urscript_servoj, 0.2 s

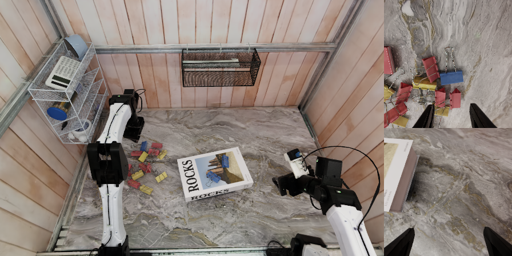R joints -12 47 38 -41 -21 -24, 248 -296 149, 65 23 -72, 33 -94 -1, 88. L joints 0 135 131 -79 0 -80, 486 299 106, 13 1 -99, 97 -19 12, 42. Camera -118 60 886, 64 -1 -77, -3 -100 -1
servoj([-0.2172, 0.8199, 0.6546, -0.7121, -0.3691, -0.4270]) # right
rq_move(1) # right
servoj([-0.0067, 2.3516, 2.2925, -1.3821, -0.0084, -1.3972]) # left
rq_move(134) # left

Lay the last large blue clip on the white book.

servoj([0.0161, 2.4057, 2.3298, -1.3640, 0.0245, -1.4331]) # left
rq_move(132) # left
